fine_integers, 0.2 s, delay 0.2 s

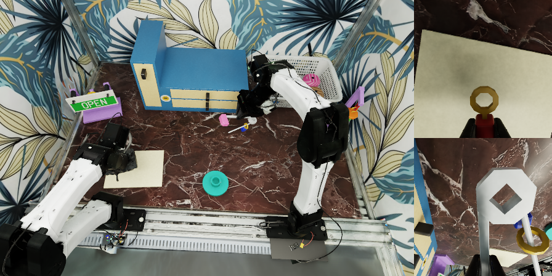R 361 -105 135, -2 40 -92, -95 -29 -11, 7. L 176 287 72, 36 4 -93, 28 -96 7, 15. Camera -173 6 848, 52 0 -86, 4 -100 2
36070,-10515,13546,-22658,16370,3649,660,17617,28657,7182,30343,4597,5768,1494

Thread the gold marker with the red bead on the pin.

36227,-10602,13687,-22658,16179,3759,0,19685,22100,9455,28144,1571,9124,0
